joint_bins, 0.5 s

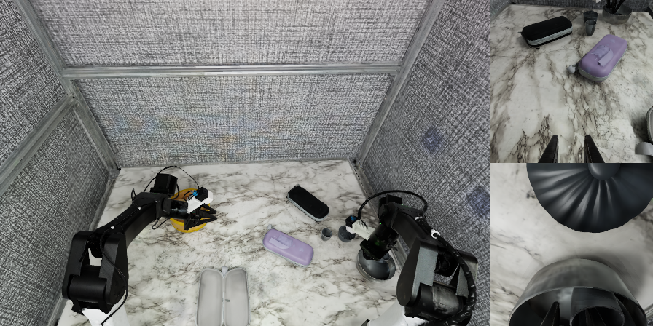R joints -24 98 65 -57 0 -57, 267 -424 50, -1 0 -100, 54 -84 0, 22. L joints -8 110 78 -34 60 62, 387 100 142, 7 -89 -45, -100 -9 2, 21. Camera -64 19 864, 69 -4 -72, -5 -100 1

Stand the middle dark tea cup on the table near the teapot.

128 128 127 129 128 128 0 128 128 128 128 128 128 62
